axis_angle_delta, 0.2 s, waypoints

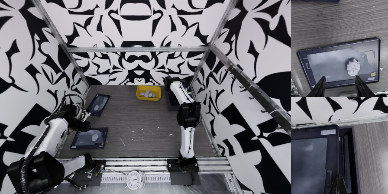R 450 -350 157, 11 -65 -75, -99 1 -16, 3. L 218 363 106, 16 -2 -99, -14 -99 0, 51. Camera -49 -55 801, 62 -1 -78, -1 -100 1

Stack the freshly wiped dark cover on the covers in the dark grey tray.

right position: -0.1 0.0 -0.8; rotation: 0.79 0.50 0.36 0.3; gripper: 0.0
left position: 0.0 0.0 0.0; rotation: -0.05 0.26 -0.96 0.1; gripper: 5.2
